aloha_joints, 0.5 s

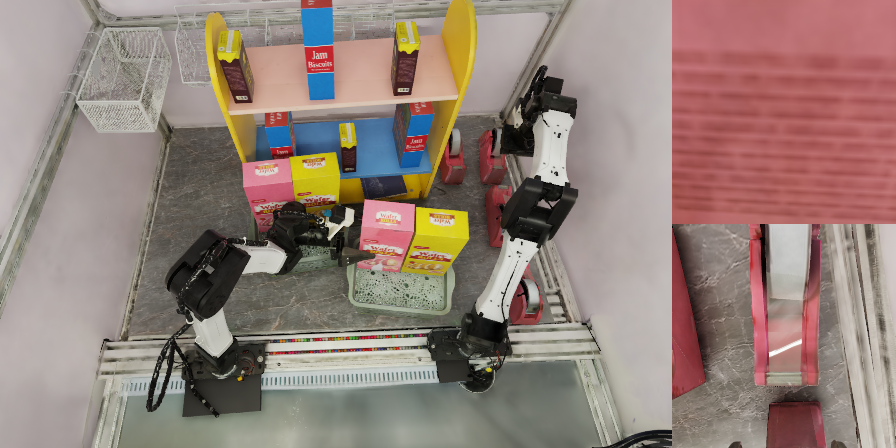R joints -22 131 133 -76 -3 -10, 474 -487 159, 29 -6 -96, -22 -98 0, 39. L joints -40 103 42 62 59 -2, 223 -69 195, -17 -99 2, -99 17 3, 84. Camera -155 24 992, 47 -2 -88, -7 -100 -2
[-0.695, 1.795, 0.733, 1.086, 1.037, -0.028, 0.91, -0.383, 2.290, 2.330, -1.320, -0.049, -0.167, 0.43]

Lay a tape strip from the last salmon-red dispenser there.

[-0.697, 1.797, 0.732, 1.106, 1.041, -0.028, 0.91, -0.376, 2.357, 2.236, -1.159, -0.048, -0.154, 0.44]
